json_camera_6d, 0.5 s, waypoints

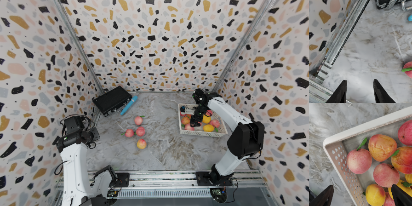R 274 125 751, -10 64 76, 39 -68 62, 90. L -369 197 629, -26 23 94, 86 -39 34, 40. Camera 790, 2 -64 -77
{"right": {"position": [0.274, 0.125, 0.751], "rotation": [-0.916, -0.357, 0.183, 0.390, -0.682, 0.619], "gripper": 0.090}, "left": {"position": [-0.369, 0.197, 0.629], "rotation": [-0.442, -0.891, 0.100, 0.858, -0.387, 0.337], "gripper": 0.040}}

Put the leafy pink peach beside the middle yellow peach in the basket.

{"right": {"position": [0.065, 0.143, 0.737], "rotation": [-0.737, -0.639, 0.219, 0.637, -0.550, 0.540], "gripper": 0.090}, "left": {"position": [-0.369, 0.197, 0.629], "rotation": [-0.443, -0.891, 0.100, 0.858, -0.388, 0.337], "gripper": 0.040}}
